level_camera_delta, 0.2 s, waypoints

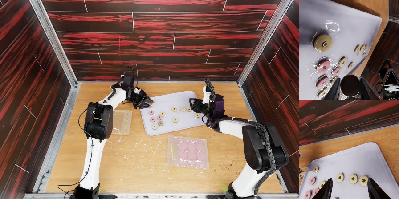R 250 765 603, -31 42 85, 91 40 14, 53. L 4 821 626, 79 61 9, 55 -77 32, 29. Camera 899, 0 78 63, 100 0 0

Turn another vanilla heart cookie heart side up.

R395463542522491537501 L466430511463472467497
